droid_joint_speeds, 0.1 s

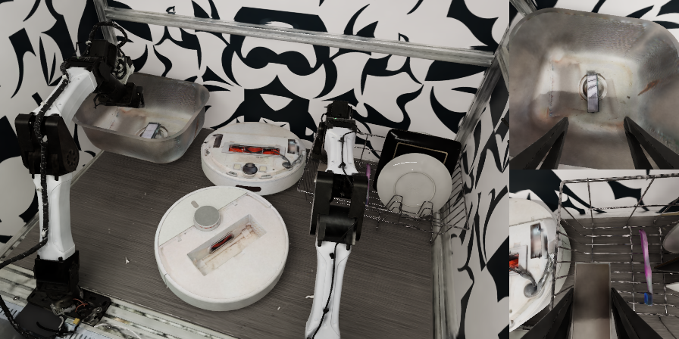R joints 9 131 123 -51 0 8, 568 -220 138, 52 7 -85, 2 -100 -7, 47. L joints 14 122 127 -57 4 3, 536 407 225, 59 5 -81, 13 -99 3, 74. Camera -285 -271 892, 68 23 -69, 31 -95 0

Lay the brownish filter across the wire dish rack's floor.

[-0.04, 0.22, 0.06, 0.12, -0.09, 0.00, 0.60, 0.00, -0.06, -0.03, 0.27, -0.03, 0.02, 0.18]
